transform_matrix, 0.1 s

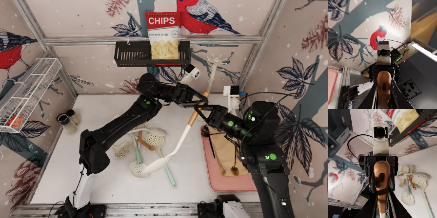R 237 -170 448, 64 76 -10, 37 -42 -83, 19. L 257 -186 465, -47 -87 18, -40 39 83, 21. Camera -113 -56 874, 64 0 -77, -1 -100 0
right matrix: 0.674 0.369 0.639 0.237 -0.495 -0.416 0.763 -0.170 0.548 -0.831 -0.098 0.448; gripper: 0.019
left matrix: 0.790 -0.399 -0.466 0.257 -0.315 0.388 -0.866 -0.186 0.526 0.831 0.181 0.465; gripper: 0.021

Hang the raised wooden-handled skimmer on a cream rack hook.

right matrix: 0.616 0.447 0.648 0.238 -0.451 -0.475 0.756 -0.171 0.646 -0.758 -0.091 0.446; gripper: 0.000
left matrix: 0.728 -0.484 -0.485 0.255 -0.274 0.444 -0.853 -0.185 0.628 0.754 0.191 0.465; gripper: 0.000
